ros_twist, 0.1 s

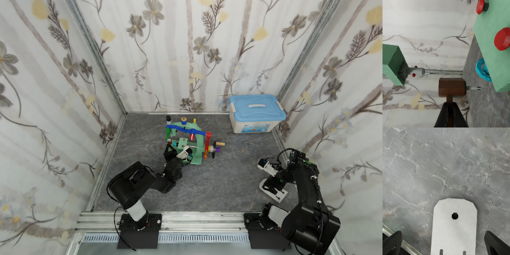R 166 -347 93, 16 19 -97, 69 -72 -3, 94. L 344 184 151, 96 29 -5, -3 -7 -100, 6. Camera -126 60 897, 63 0 -78, 0 -100 0

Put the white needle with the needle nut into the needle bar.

right_twist: {linear: {x: -0.035, y: -0.101, z: -0.037}, angular: {x: -0.36, y: 0.25, z: -0.12}}
right_gripper: {position: 0.095}
left_twist: {linear: {x: 0.014, y: -0.020, z: -0.012}, angular: {x: 0.05, y: 0.00, z: 0.06}}
left_gripper: {position: 0.000}
